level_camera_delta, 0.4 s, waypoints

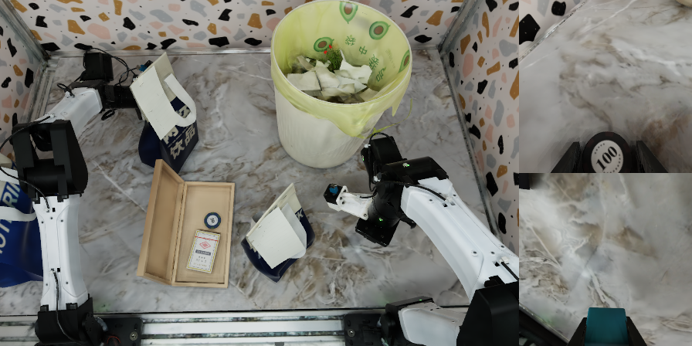R 227 764 221, 2 100 -4, 51 2 86, 29. L -250 831 608, 80 49 35, 40 0 -92, 46. Camera 843, -1 91 42, 100 1 0

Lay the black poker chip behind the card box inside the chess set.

R499490502502500500490 L492508497497498504494
